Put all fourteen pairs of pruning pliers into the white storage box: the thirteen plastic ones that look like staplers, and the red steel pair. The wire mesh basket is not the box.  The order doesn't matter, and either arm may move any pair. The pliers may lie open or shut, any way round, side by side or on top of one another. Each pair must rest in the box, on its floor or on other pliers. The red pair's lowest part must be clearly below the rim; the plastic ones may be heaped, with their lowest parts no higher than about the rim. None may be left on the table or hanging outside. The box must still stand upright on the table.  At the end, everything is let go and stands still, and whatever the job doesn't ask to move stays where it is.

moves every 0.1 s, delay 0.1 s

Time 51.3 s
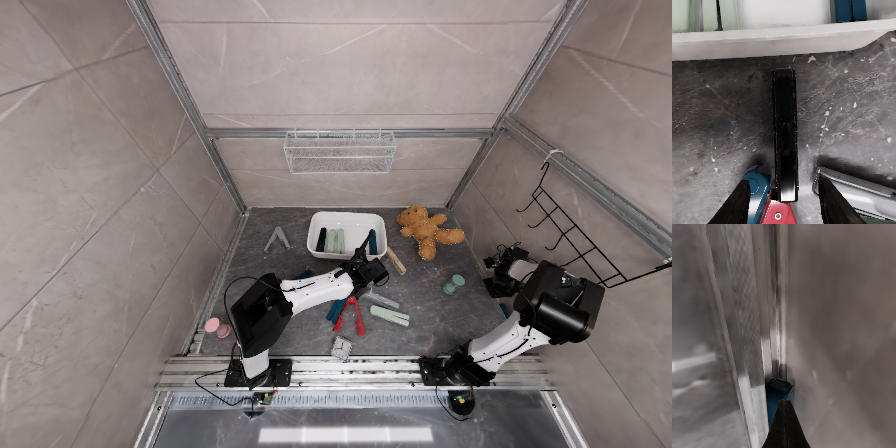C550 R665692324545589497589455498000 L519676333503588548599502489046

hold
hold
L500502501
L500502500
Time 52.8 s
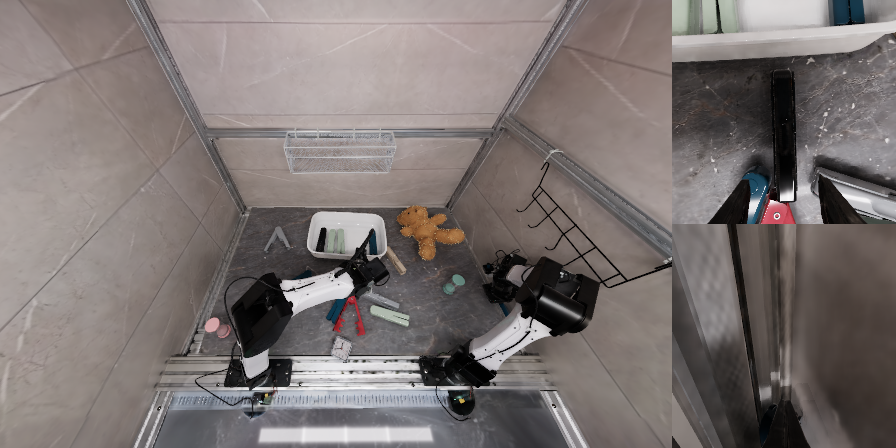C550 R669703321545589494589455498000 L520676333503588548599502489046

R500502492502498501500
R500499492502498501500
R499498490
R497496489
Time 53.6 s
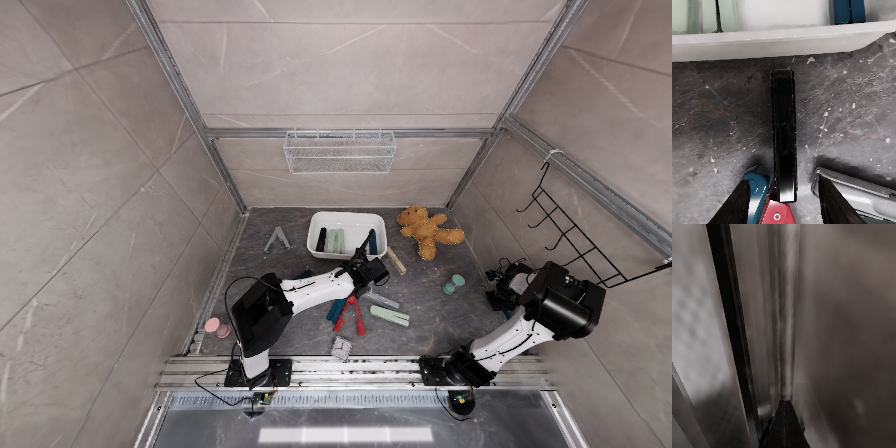C550 R670704315545589495589455499000 L520676333503588548599502489046

R496495489
R497495490
R497495493
R497496493
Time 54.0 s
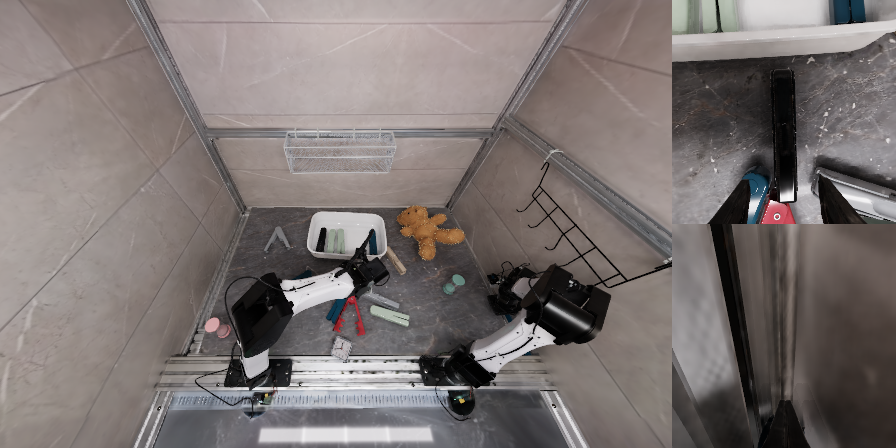C550 R670704312545589496589455499000 L520676333503588548599502489046

R497496491
R497496489
R497496489
R497496490
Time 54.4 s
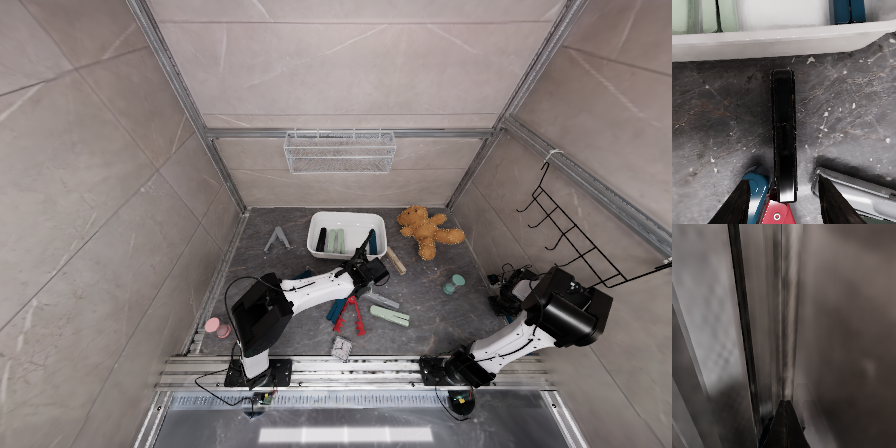C550 R670704312545589499589455500000 L520676333503588548599502489046

R497497490
R498497490
R498497490
R498497490
R498497490
R498498491
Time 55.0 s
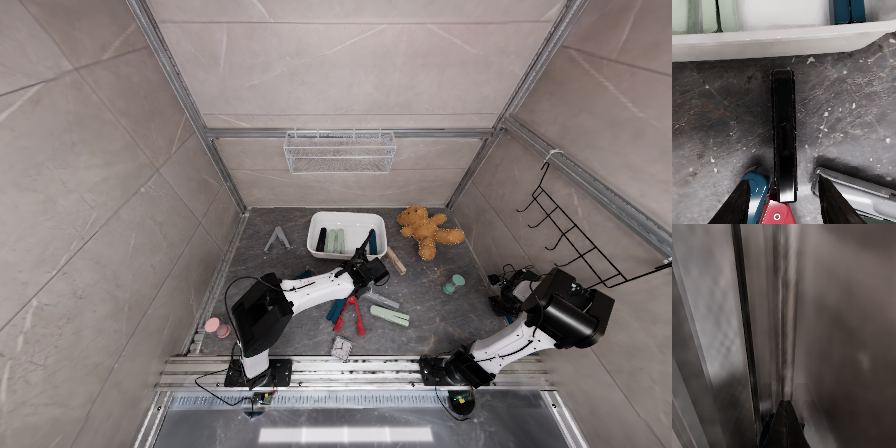C550 R670703312545589500589455499000 L520676333503588548599502489046

R498500492
R498501493
R498502493
R498502494
R499502494
R499502494
R499502494
R499502494
R499502494
R499502494
R499502495
R499502495
R499502495
R499502495
R499502495
R499502492
R499502488
R499500489
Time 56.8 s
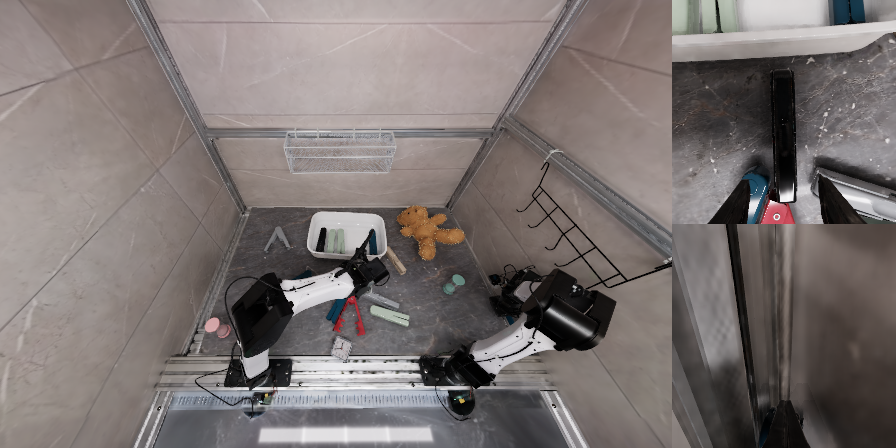C550 R669702311545589501589455500000 L520676333503588548599502489046

R499498490
R500496490498502500500
R500495490497502500500
R499493490497502501500
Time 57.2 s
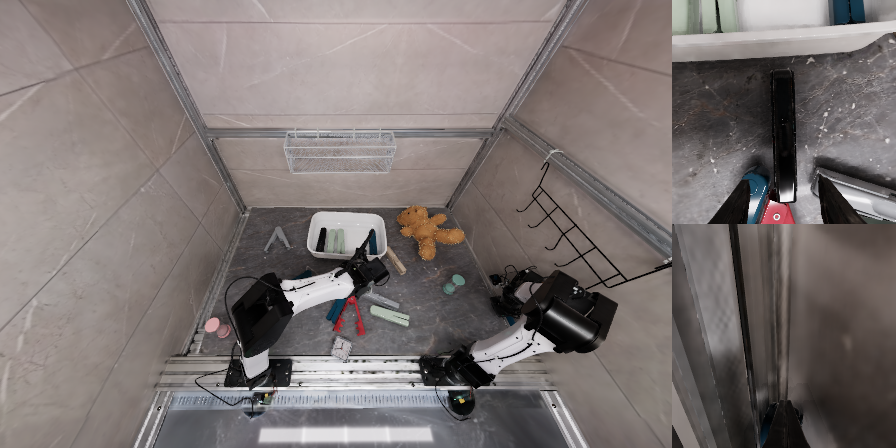C550 R669700311545589501589455499000 L520676333503588548599502489046

R499491491497502501500
R499489491497502501500
R501487493
R501485494
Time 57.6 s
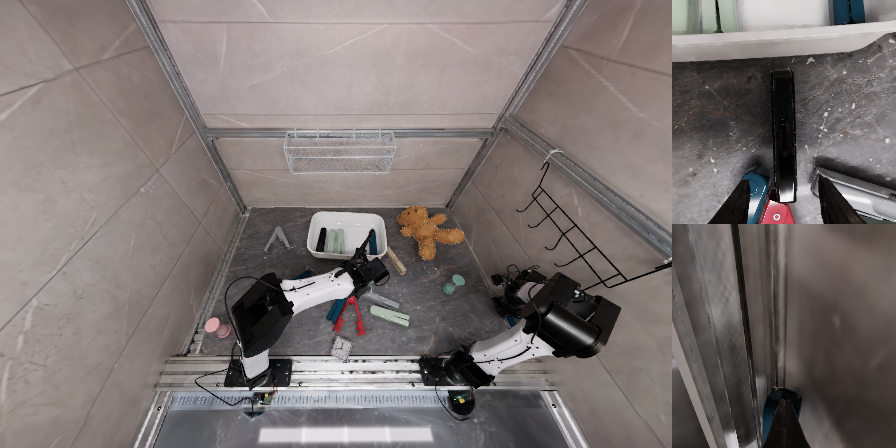C550 R668698304543590492590457499000 L520676333503588548599502489046

R501482504
R501477521508495497500
R503472530512494496500
R503472532514493495500
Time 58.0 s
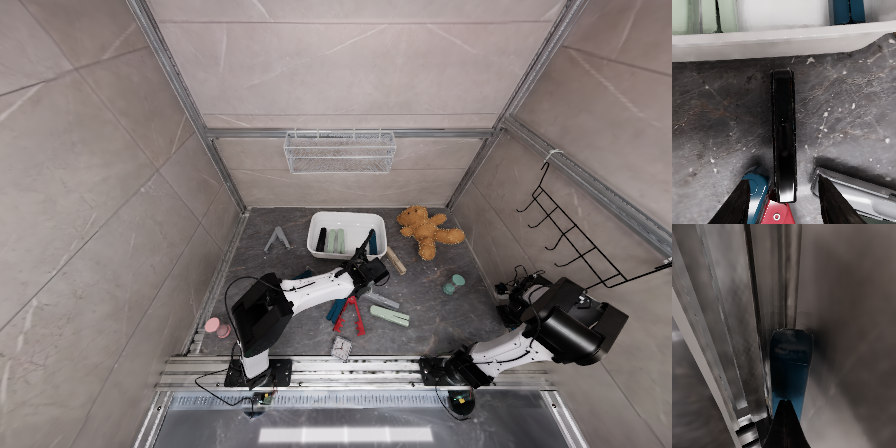C550 R666695297541590484591459499000 L520676333503588548599502489046

R502474531514493496500
R501476531514493496500
R499478530514493497500
R498480529513493497500
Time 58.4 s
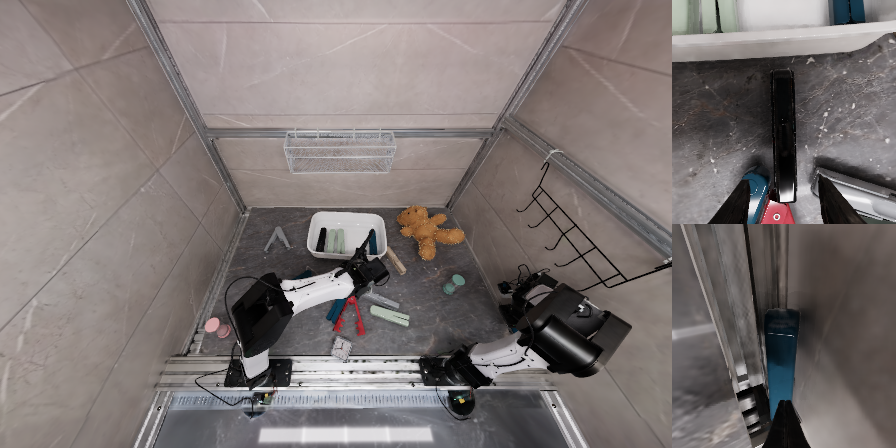C550 R664689296542590484591458498000 L520676333503588548599502489046

R497481527513493497500
R500485530513493497500
R503488532514493497500
R506491535514493497500
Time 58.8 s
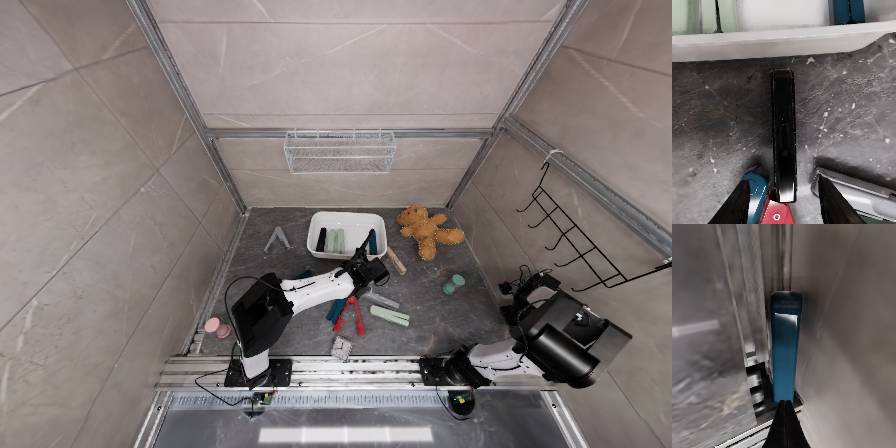C550 R662687294541590484591458498000 L520676333503588548599502489046

R507491536514493497500
R507491537514493496500
R508491537515493496500
R509491535514494496500
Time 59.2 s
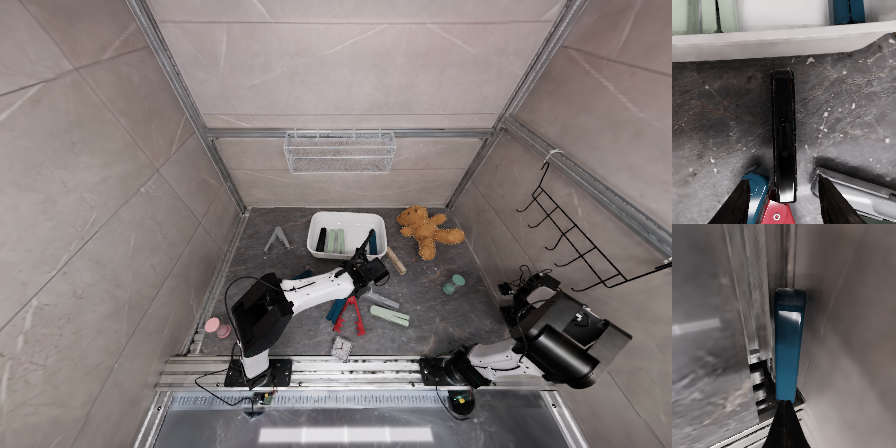C550 R661687295541590486591458499000 L520676333503588548599502489046

R509491531513495496500
R509492525511496497500
R508493518508498497500
R506495511505499498500
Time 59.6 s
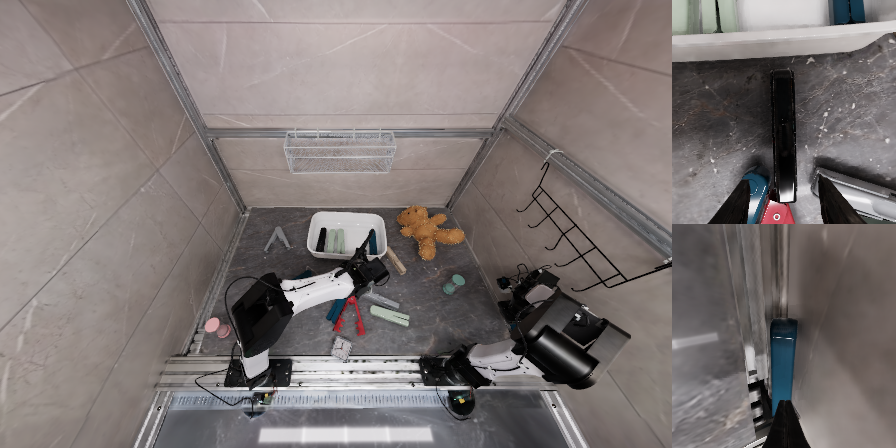C550 R663685302544590496590456499000 L520676333503588548599502489046

R503498505
hold
hold
R499501498
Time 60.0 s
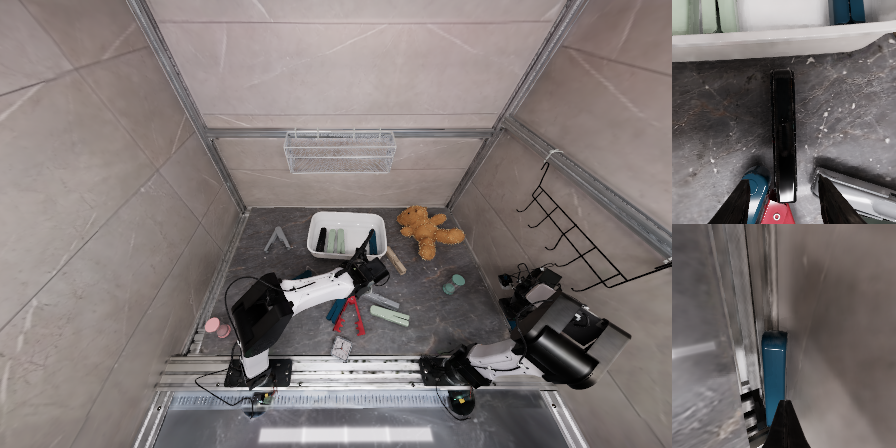C550 R664685303545589497589455498000 L520676333503588548599502489046

R499501498
R499501498
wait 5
R499503492499500501514
R499506486499500502513
R499510477500500503528
R499514471500501504518
R499517472500500505510
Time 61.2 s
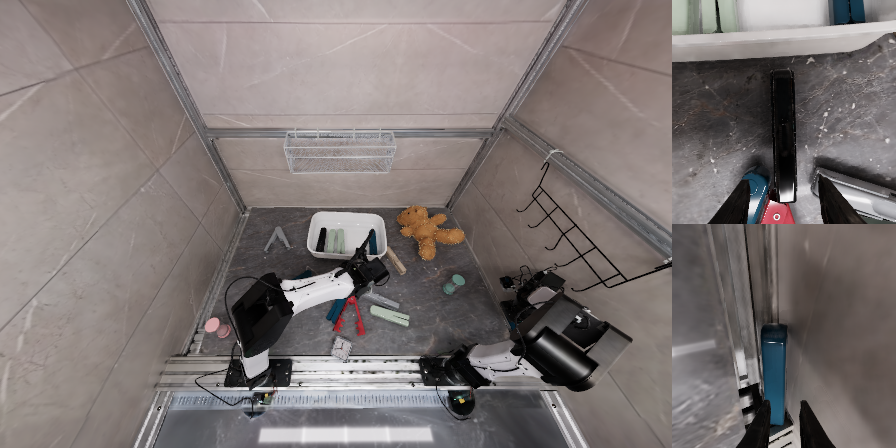C550 R664686297543590496590457497030 L520676333503588548599502489046

R500517478501499504500
R500514485501498503500
R500515489501498503500
R501514492501498503500
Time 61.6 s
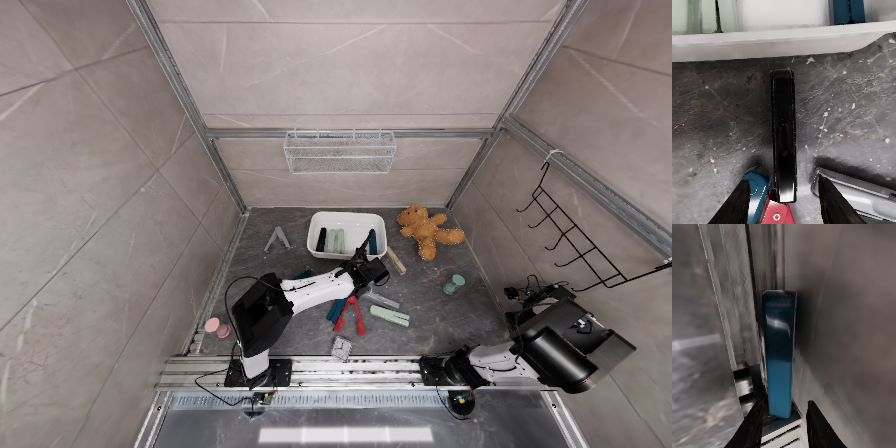C550 R665689291541591496591459497031 L520676333503588548599502489046

R501515493501499503500
R499518492501499503500
R497517493500499503500
R497517494500500503500
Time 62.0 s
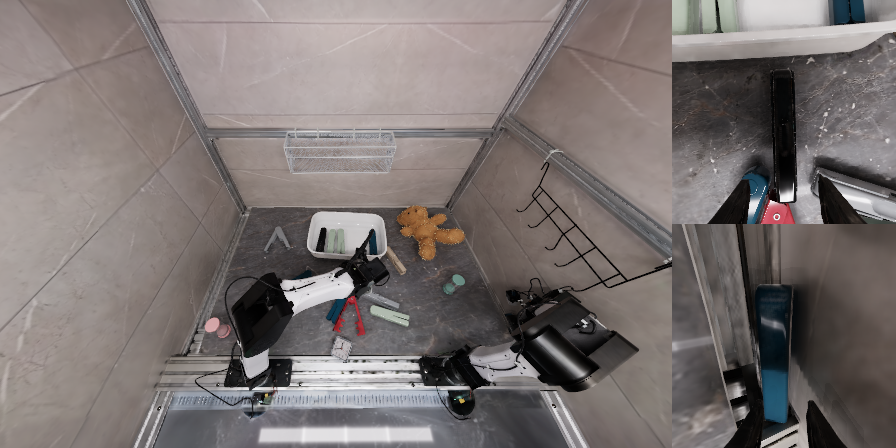C550 R666691289541591496591459498031 L520676333503588548599502489046

R499516496500500503500
R499517496500500503500
R498515495500500503500
R497513496
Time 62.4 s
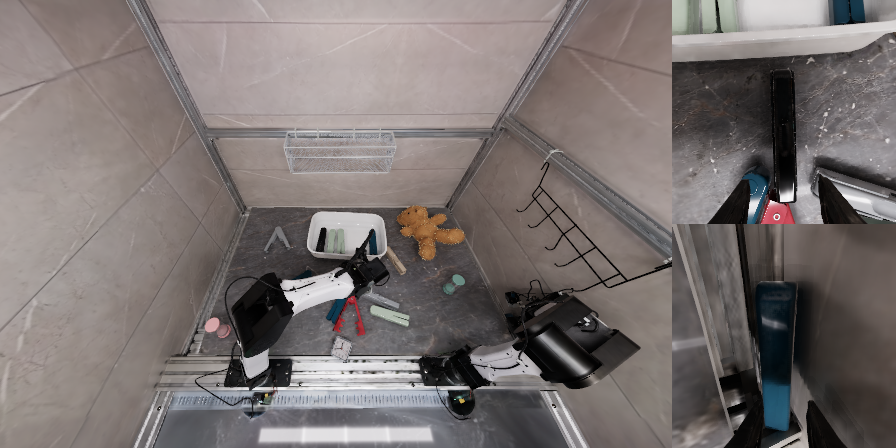C550 R667693289540591496591460498031 L520676333503588548599502489046

R496511496
R495511496500500503500
R494511496500501503500
R494511495500501504500
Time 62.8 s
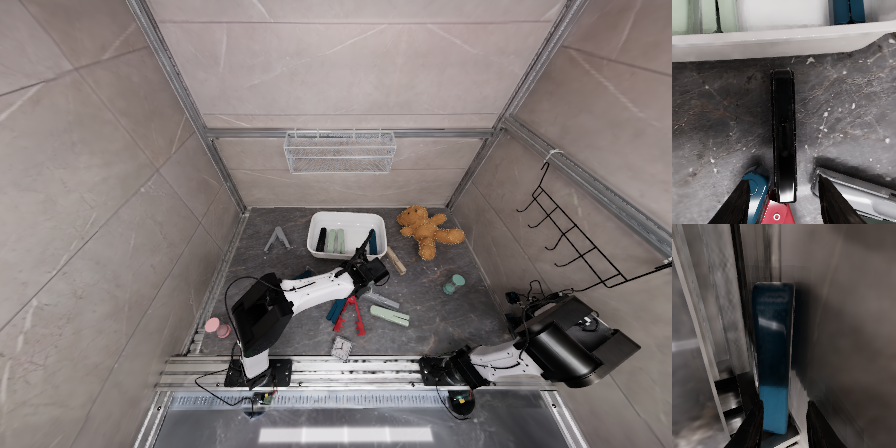C550 R667694289540592497592460498031 L520676333503588548599502489046

R495509496500501503500
R497505498
R498502500
hold
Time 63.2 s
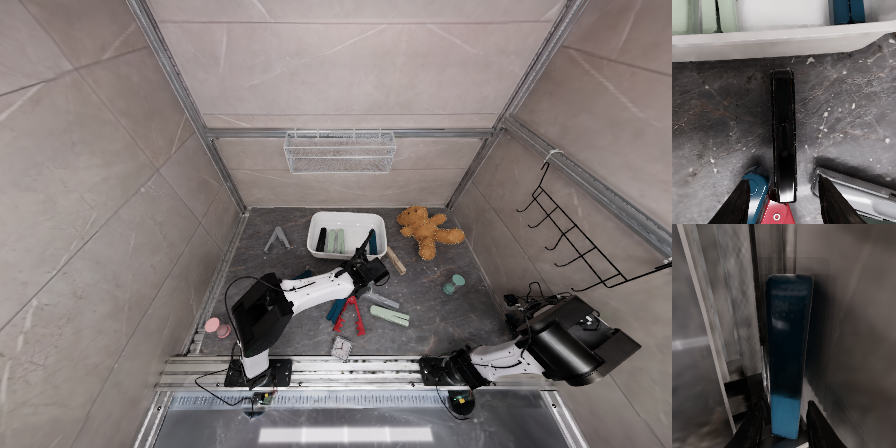C550 R666696288538592497592462498031 L520676333503588548599502489046

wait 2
R501501500
R503503500
R503505500
R504506500
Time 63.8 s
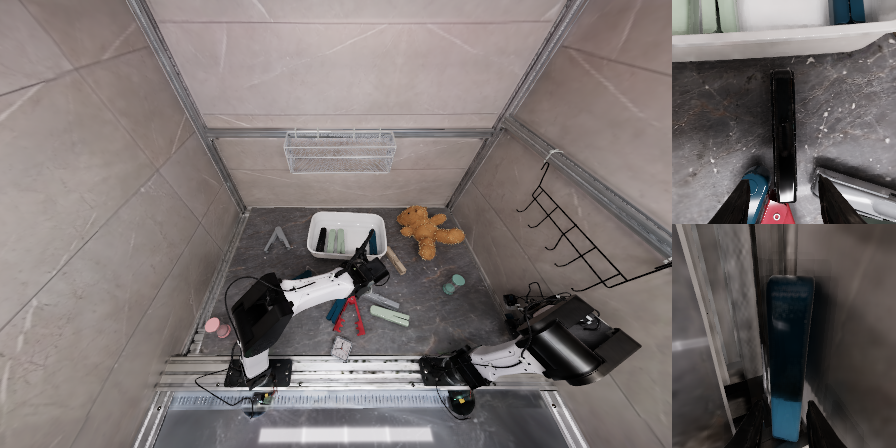C550 R666697288538592497592462498031 L520676333503588548599502489046

R504504500
R504504500
R504504500
R503504499
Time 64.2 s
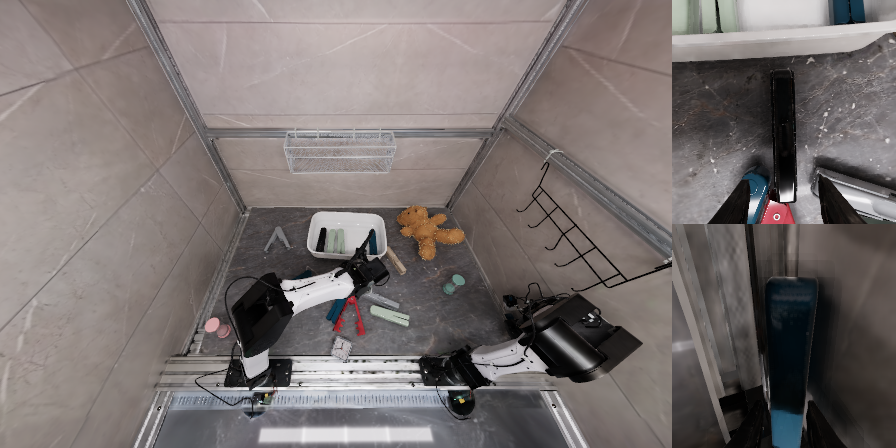C550 R667698288538592497592462497031 L520676333503588548599502489046

R503504499
R503504499
R503504500
R502505500
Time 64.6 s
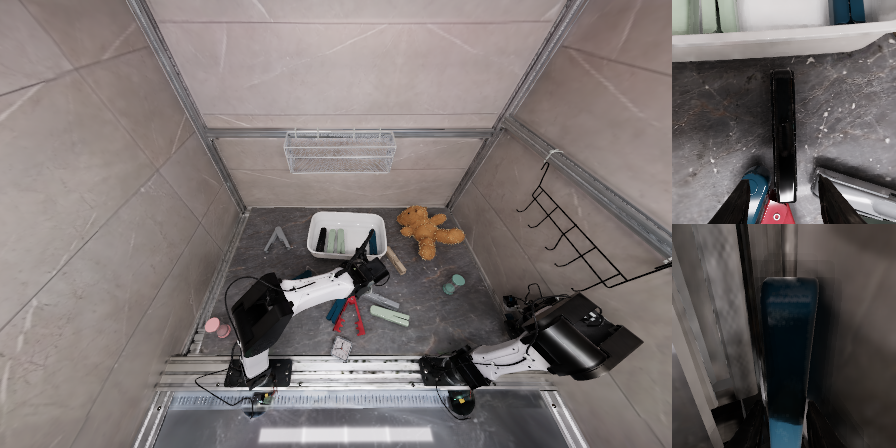C550 R668700288538592497592462497031 L520676333503588548599502489046

R502503500
R501502499
hold
hold
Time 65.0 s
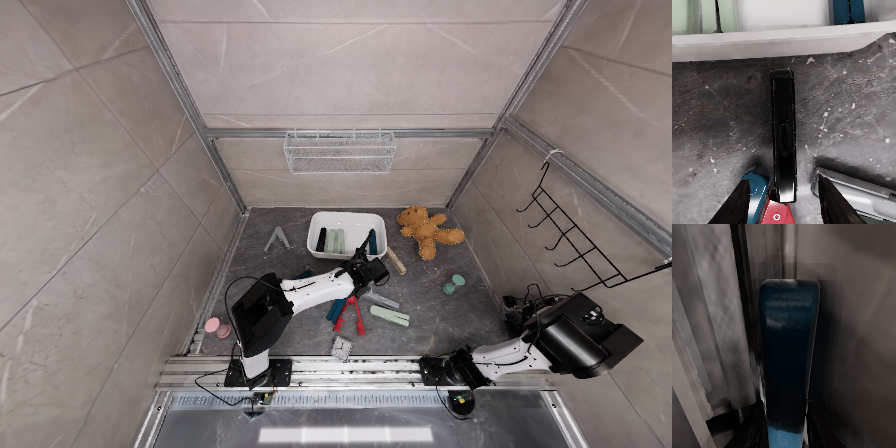C550 R668700288538592497592461497031 L520676333503588548599502489046

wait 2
R500501499
R500502499
R501503500
R500503500
R500503500500500501469
R500502499500500501469
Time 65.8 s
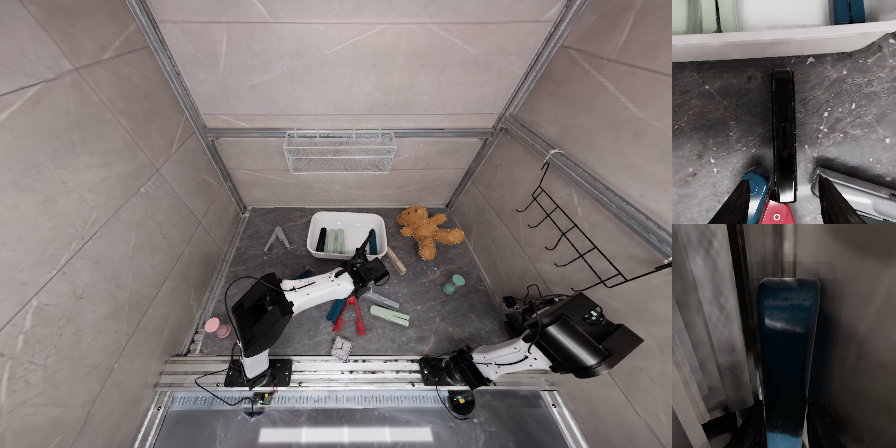C550 R668700288539592497592461497027 L520676333503588548599502489046

R500502500500500501474
R499502500500500501474
R499502500500500501474
R499502500
R500502500
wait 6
R499499500
R498496500
R496492500
R495488501
R492482501
R491476502
R488469502500500499490
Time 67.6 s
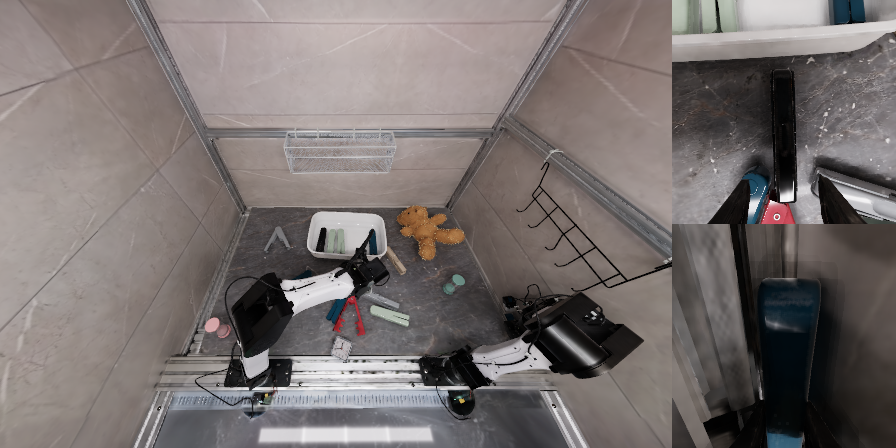C550 R667699288537593497593463498027 L520676333503588548599502489046

R486466502
R485463502499501495490
R483463503499501494490
R479465503499501495490
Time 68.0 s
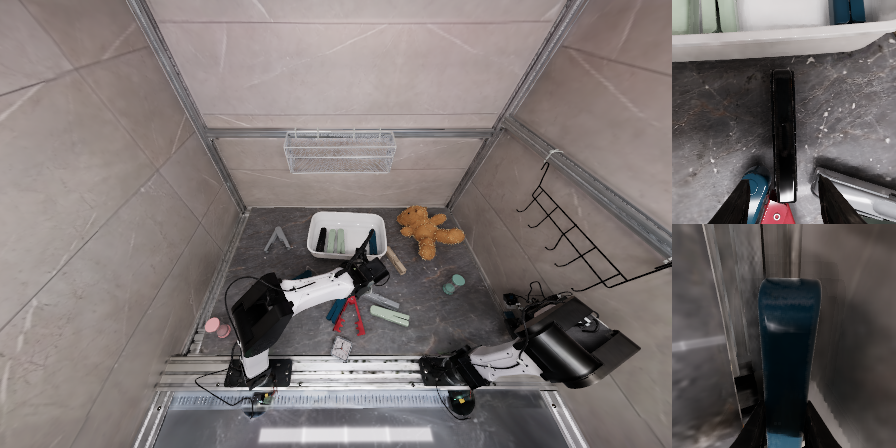C550 R663692289537593498593463498026 L520676333503588548599502489046

R475468502499501495490
R473474500499502498490
R473480499
R475486496498503500490
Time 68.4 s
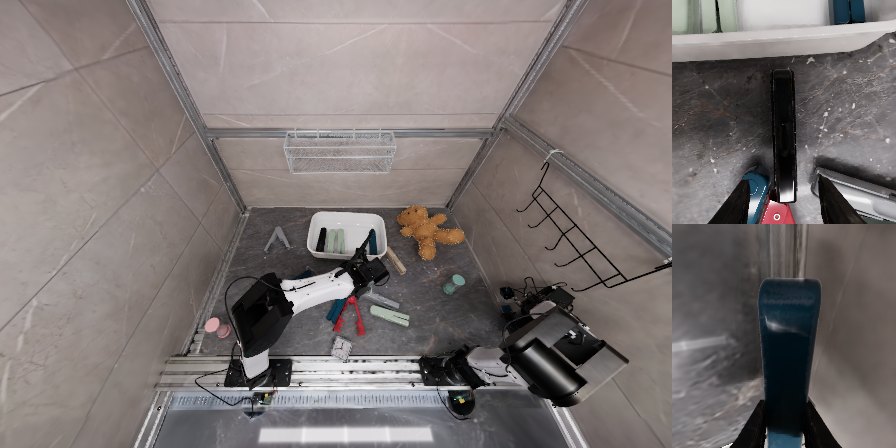C550 R657686292538593500593462499026 L520676333503588548599502489046

R482488496498503499490
R485489496498503499490
R487489496499502499490
R489488498
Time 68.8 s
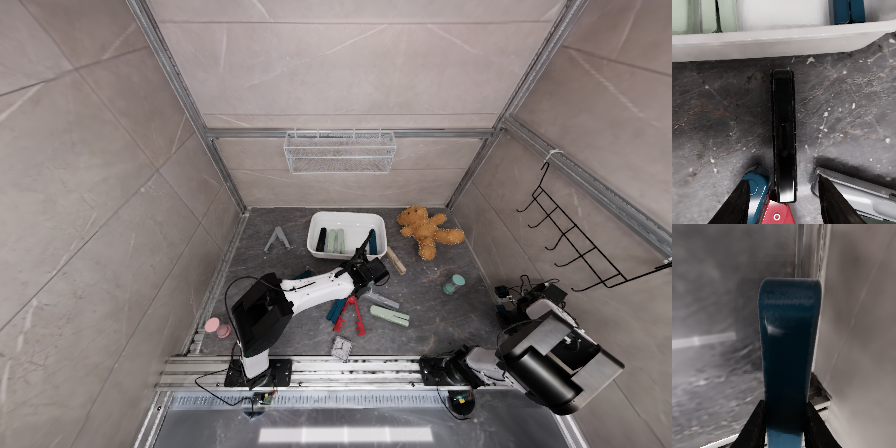C550 R651686291533594497594467498026 L520676333503588548599502489046

R490486499500501497490
R490486500500501497490
R490487500500501498490
R493487500501501497490
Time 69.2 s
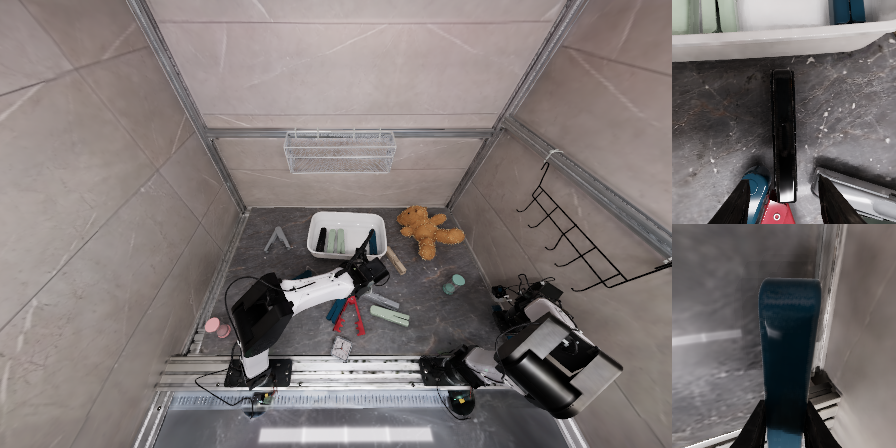C550 R648685291530595496595470498026 L520676333503588548599502489046

R496486501501501496490
R499486502502501495490
R501486502502500494490
R502486502502500494490
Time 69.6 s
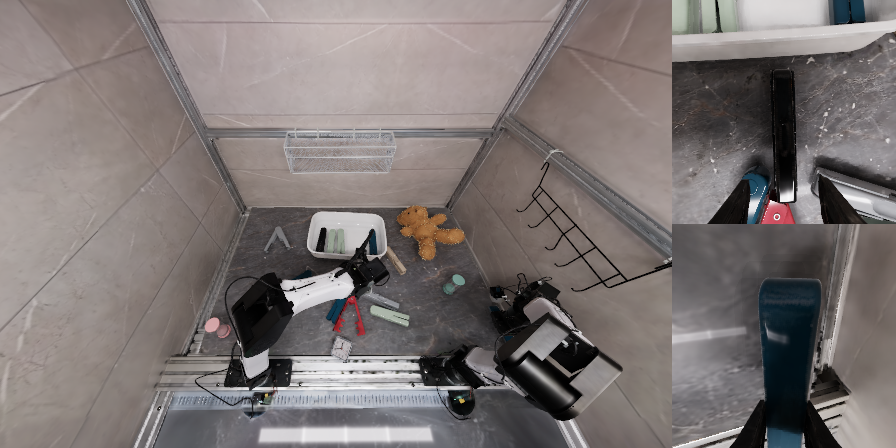C550 R646686291528596495596472498026 L520676333503588548599502489046

R502486502502500494490
R502486502502500494490
R502488502502500495490
R502492500500500496490
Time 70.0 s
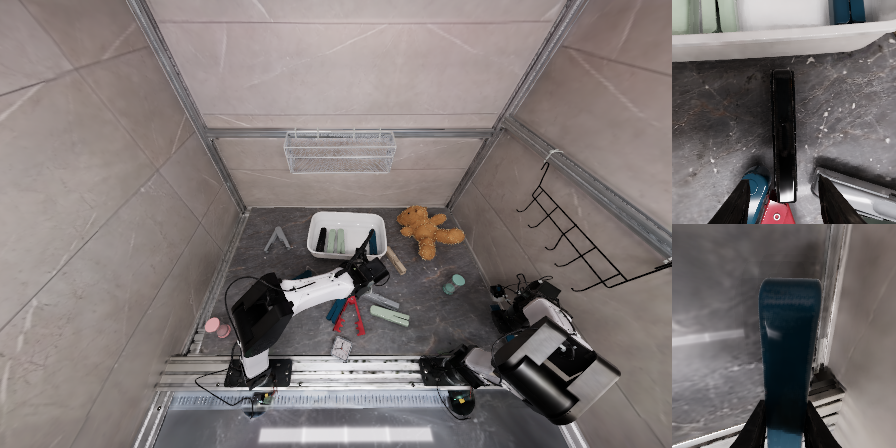C550 R646683292532595498595468498026 L520676333503588548599502489046

R502497499
R502499499
R502499500
hold
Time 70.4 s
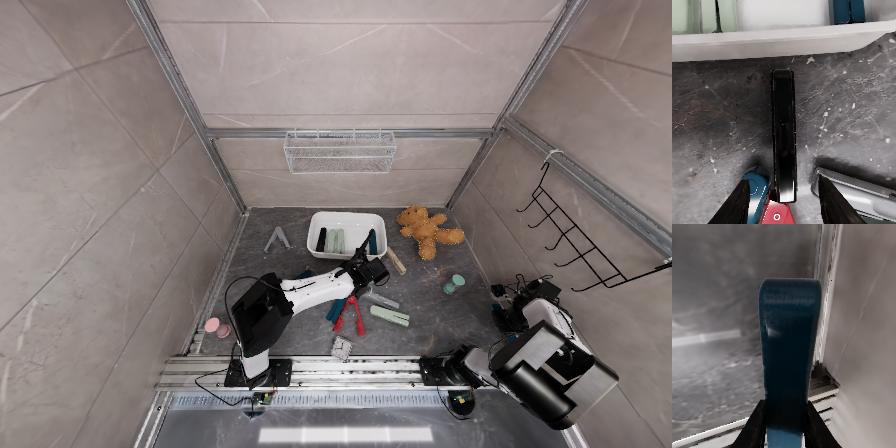C550 R647682291533594497594467498026 L520676333503588548599502489046

hold
hold
hold
R498496502
R495492503
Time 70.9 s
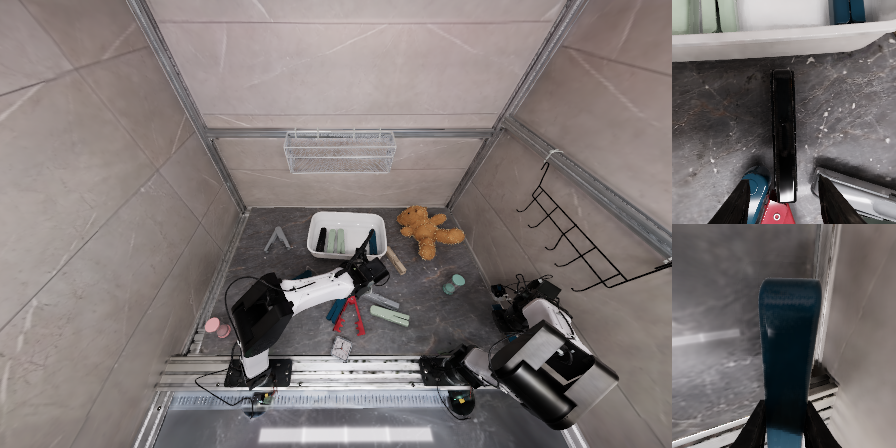C550 R647682291533594497594467498026 L520676333503588548599502489046

R491487504
R488484503
R486482502
R485483501
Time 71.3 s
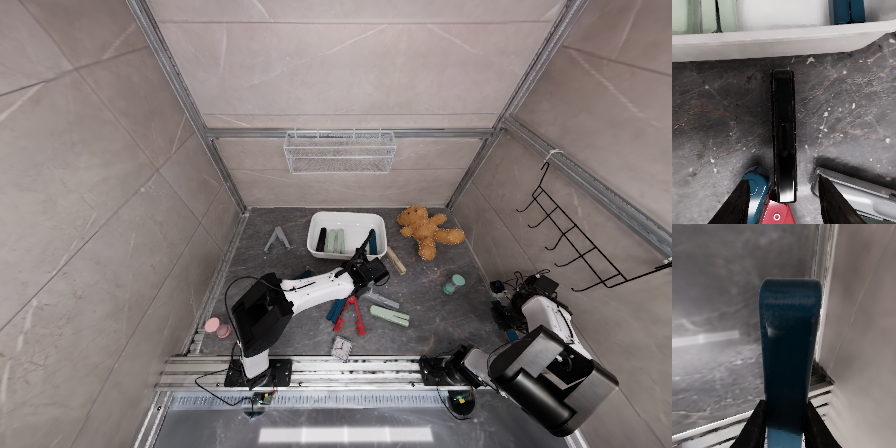C550 R644677294535594498594465499026 L520676333503588548599502489046

R484484499
R484484498499502502490
R484484497499502502490
R484484497499502502490
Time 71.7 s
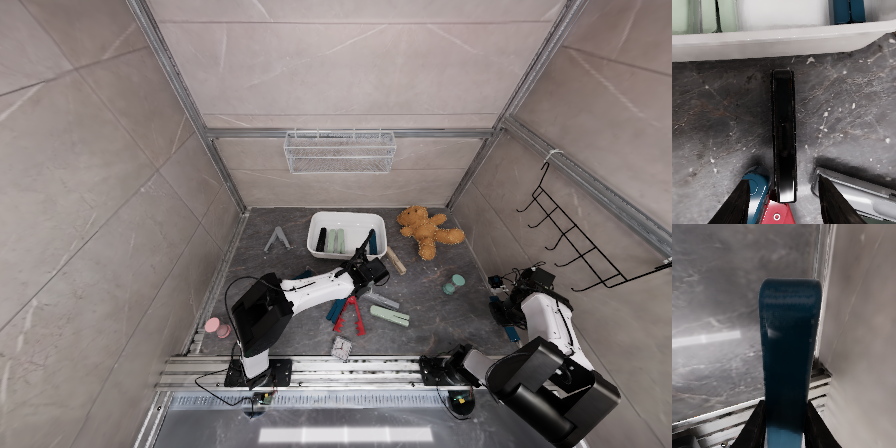C550 R640672296534594499594466499027 L520676333503588548599502489046

R482482496500502502490
R480481494500502503490
R475476491500502503490
R472472488500502504490
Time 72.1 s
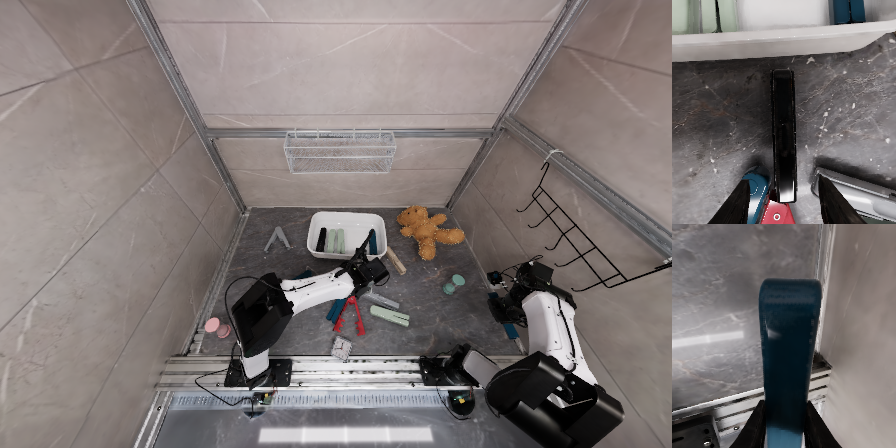C550 R634663296534594501594466498027 L520676333503588548599502489046

R470474484500502504490
R471477479500502505490
R472485482499502505490
R473489486499501506490
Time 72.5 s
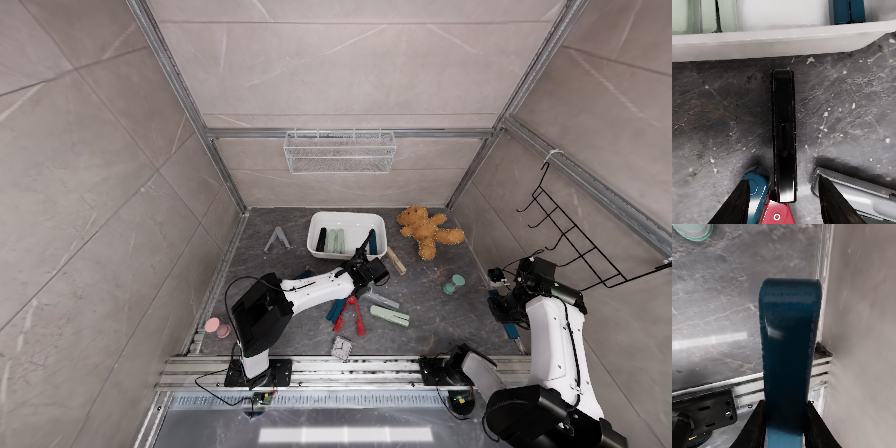C550 R627655293533594503594467498027 L520676333503588548599502489046

R474493494499501506490
R476495498499502505490
R476496502500502504490
R477497504500503504490
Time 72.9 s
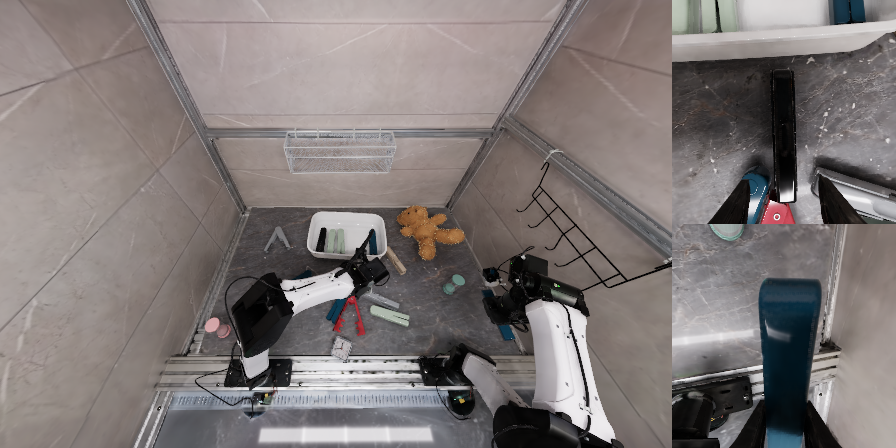C550 R620653294530595505595470500027 L520676333503588548599502489046

R480497505500504503490
R482497506500505503490
R483498507500505503490
R483498507500505502490
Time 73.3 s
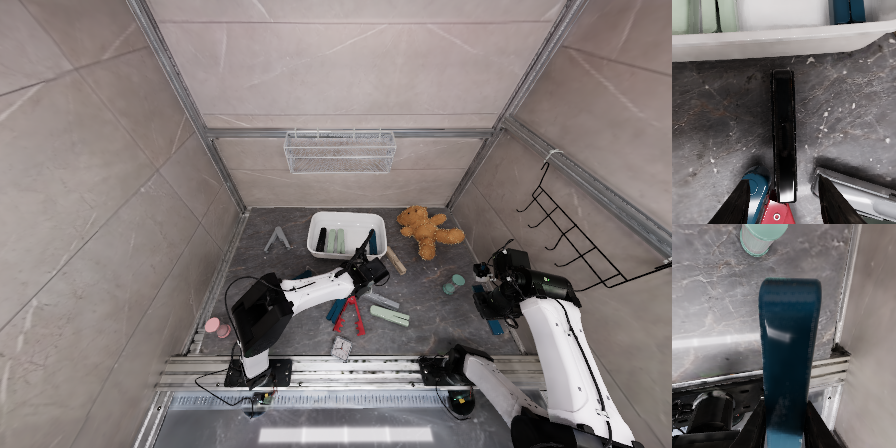C550 R613651297527596506596473500027 L520676333503588548599502489046

R482499509501504502490
R482498510501504502490
R479498515501504502490
R475499520502504503490
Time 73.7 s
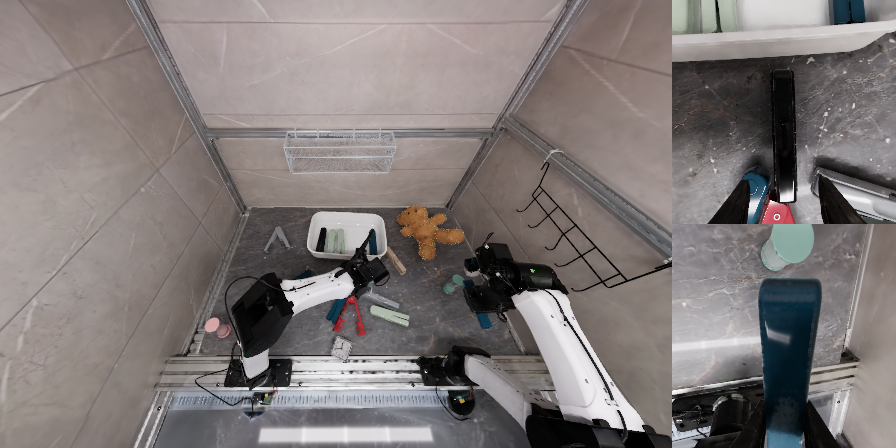C550 R606650302525597508597475500027 L520676333503588548599502489046

R471500524502504503490
R471500526503505504490
R470500529504505504490
R469500530505505504490
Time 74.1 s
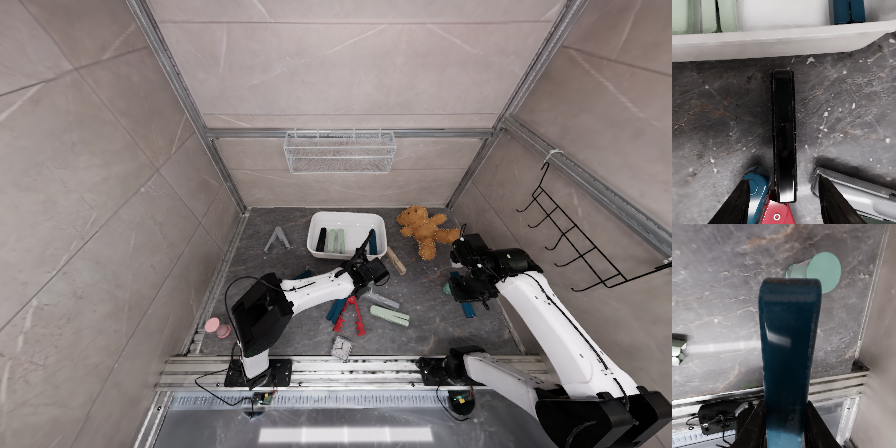C550 R596650311523597509597477500027 L520676333503588548599502489046

R468500531505505505490
R468501532505504505490
R468501533505504506490
R467501533505503506490
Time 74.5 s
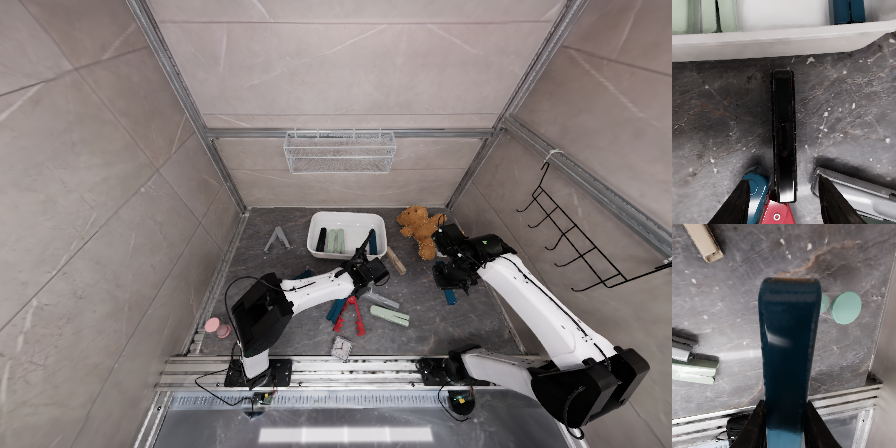C550 R588650319520597513598480498027 L520676333503588548599502489046

R466501533504503506490
R466501532504503505490
R466502532504503505490
R467502532504502505490
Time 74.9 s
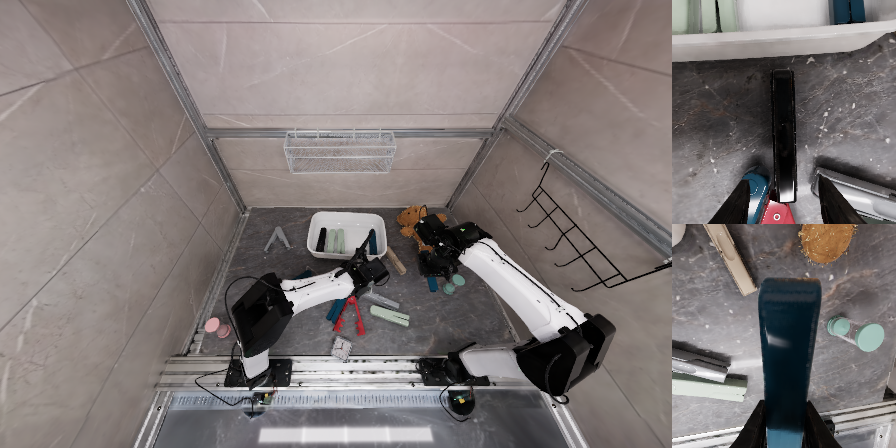C550 R577650329517597517599484497027 L520676333503588548599502489046

R467502532504502505490
R467502533504502505490
R466502532504502505490
R467502532503502505490
